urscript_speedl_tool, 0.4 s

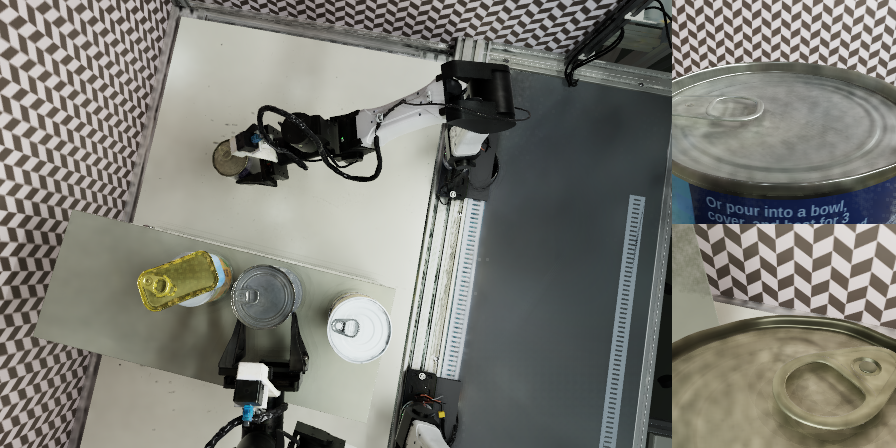R -203 863 211, -94 31 -16, -16 3 99, 73. L -102 623 -76, 4 0 100, 100 -3 -4, 70. Camera 1038, -1 100 10, 100 1 0

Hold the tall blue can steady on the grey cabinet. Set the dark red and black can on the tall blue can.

speedl(in_tool([0.025, -0.011, -0.008, 0.03, 0.02, -0.01]), a=5) # right
rq_move(169) # right
speedl(in_tool([0.000, 0.000, 0.000, 0.00, 0.00, 0.00]), a=5) # left
rq_move(172) # left
